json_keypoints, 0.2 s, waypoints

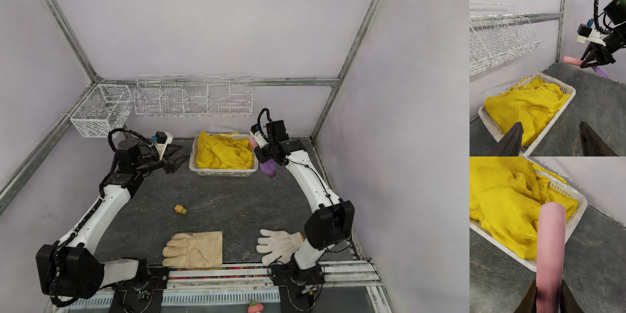R 432 -174 243, 60 25 -76, 52 -84 13, 21. L 372 139 317, 57 -80 -18, -82 -58 2, 59. Camera -111 -43 879, 63 -3 -77, -3 -100 1
{"right": {"points": [360.1, -204.2, 334.2, 421.5, -157.1, 240.3, 442.6, -191.4, 245.6]}, "left": {"points": [303.9, 235.0, 338.8, 339.5, 115.7, 317.4, 404.1, 161.5, 316.1]}}

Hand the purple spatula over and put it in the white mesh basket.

{"right": {"points": [374.2, -175.4, 348.8, 434.3, -114.2, 264.3, 449.9, -125.5, 269.5]}, "left": {"points": [304.1, 235.2, 338.8, 339.6, 115.9, 317.4, 404.0, 161.4, 316.1]}}
